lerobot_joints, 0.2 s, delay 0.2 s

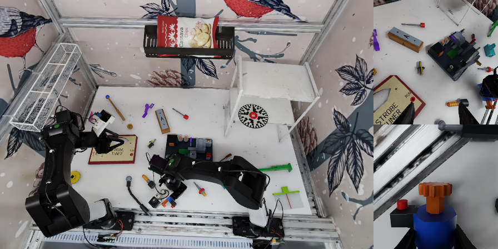R joints 67 113 80 -53 -13 -73, 108 57 41, -21 14 -97, 63 77 -2, 42. L joints 23 75 66 -71 53 57, 268 268 222, 39 -69 -61, -70 -65 30, 51. Camera -108 -19 932, 54 2 -84, 4 -100 0
{"right_j1.pos": 67.4, "right_j2.pos": 112.9, "right_j3.pos": 79.5, "right_j4.pos": -52.8, "right_j5.pos": -13.1, "right_j6.pos": -72.9, "right_grip.pos": 44, "left_j1.pos": 22.7, "left_j2.pos": 75.5, "left_j3.pos": 66.1, "left_j4.pos": -71.0, "left_j5.pos": 53.2, "left_j6.pos": 56.8, "left_grip.pos": 54}

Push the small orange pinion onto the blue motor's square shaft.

{"right_j1.pos": 66.7, "right_j2.pos": 113.7, "right_j3.pos": 77.2, "right_j4.pos": -49.4, "right_j5.pos": -13.3, "right_j6.pos": -73.1, "right_grip.pos": 0, "left_j1.pos": 17.5, "left_j2.pos": 78.3, "left_j3.pos": 63.0, "left_j4.pos": -74.9, "left_j5.pos": 53.6, "left_j6.pos": 73.7, "left_grip.pos": 90}
